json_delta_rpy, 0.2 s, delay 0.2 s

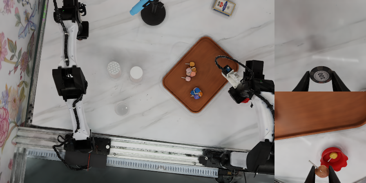R 297 -296 87, 5 1 -100, 69 -72 3, 22. L 468 392 55, 0 0 -100, 12 -99 0, 38. Camera 131 116 1333, 9 0 -100, 11 -99 1

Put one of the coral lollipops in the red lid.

{"right": {"position": {"x": -1.9, "y": -11.1, "z": -1.2}, "rotation": {"roll": -0.5, "pitch": 0.7, "yaw": 0.6}, "grip": 0.12}, "left": {"grip": 0.30}}
